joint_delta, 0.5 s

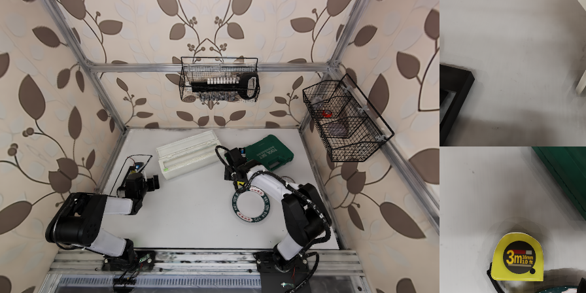R joints 31 94 63 -34 16 33, 348 -149 93, 48 -2 -88, -9 -100 -2, 93. L joints -5 89 20 34 -12 -5, 358 312 45, 82 14 -55, 14 -99 -3, 93. Camera -111 -70 881, 62 1 -78, 1 -100 -1

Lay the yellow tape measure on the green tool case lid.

R503505515433493535500
